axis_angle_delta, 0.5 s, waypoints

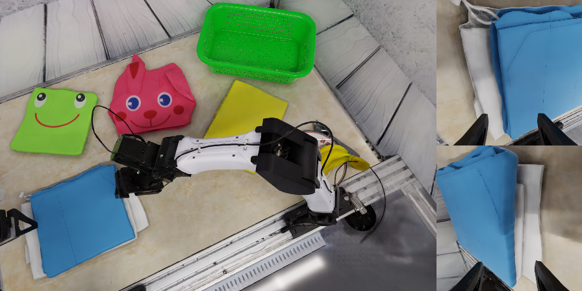R 255 151 75, 4 64 -77, -7 -77 -64, 55. L 270 417 90, -2 -34 -94, -6 -94 34, 55. Camera 4 2 809, 34 -15 -93, -42 -91 0

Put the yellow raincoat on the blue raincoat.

right position: -0.2 -0.5 1.6; rotation: 0.59 -0.41 0.70 1.6; gripper: 5.5
left position: -0.3 0.2 0.7; rotation: 0.37 0.82 0.44 0.7; gripper: 5.5
